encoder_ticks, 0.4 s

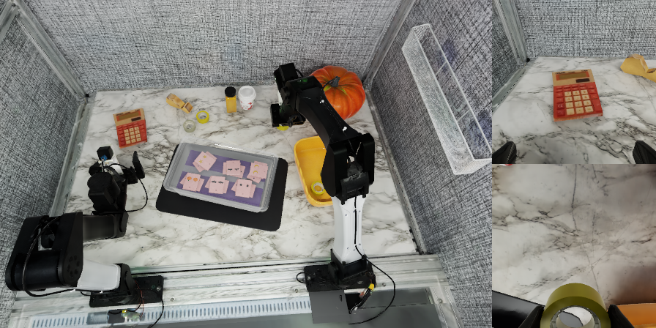R joints 15 125 114 -61 3 11, 482 -190 116, 31 3 -95, 5 -100 -1, 48. L joints 2 88 16 60 -5 1, 377 337 118, 97 13 -21, 13 -99 -4, 93. Camera -87 -25 889, 47 -3 -88, -6 -100 0
2214,3466,3342,1353,2080,2172,48,2073,3045,2227,2727,1986,2063,93

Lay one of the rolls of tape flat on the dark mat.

2254,3635,3555,1312,2112,2239,41,2073,3045,2227,2727,1986,2063,93
